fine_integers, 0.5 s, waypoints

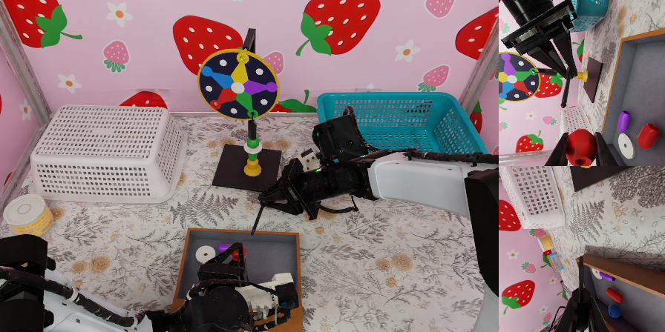R 355 -30 122, 18 79 -59, -29 -53 -80, 14. L 232 24 121, 95 -24 -22, -25 -12 -96, 26. Camera -119 0 714, 69 1 -73, 1 -100 0
35529,-3014,12154,-21580,4283,-316,1446,23224,2360,12095,-13828,14872,-13688,2569

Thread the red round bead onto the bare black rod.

35521,-3018,12146,-21583,4286,-311,0,23784,1553,13915,-14184,14302,-14596,1950
